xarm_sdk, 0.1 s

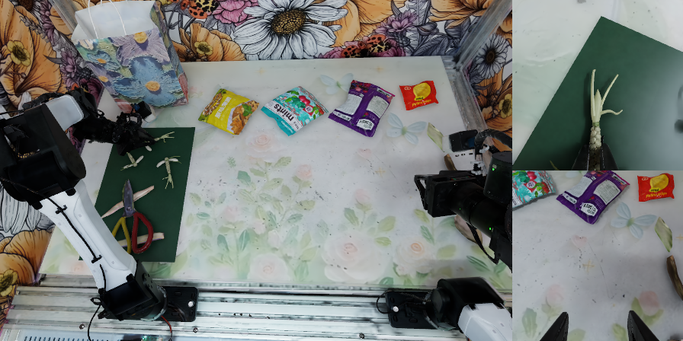R 234 -279 160, 73 11 -67, 14 -99 0, 46. L 426 392 16, 26 -57 -78, -90 -44 2, 10. Camera -20 30 702, 45 7 -89, 3 -100 -6
right.set_servo_cartesian([234.1, -278.9, 159.6, -179.7, -47.8, 8.0])
right.set_gripper_position(421)
left.set_servo_cartesian([425.8, 391.7, 16.0, 178.4, -39.0, -63.1])
left.set_gripper_position(95)

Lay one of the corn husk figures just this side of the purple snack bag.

right.set_gripper_position(418)
left.set_servo_cartesian([428.3, 391.0, 33.8, 179.7, -40.0, -63.9])
left.set_gripper_position(74)
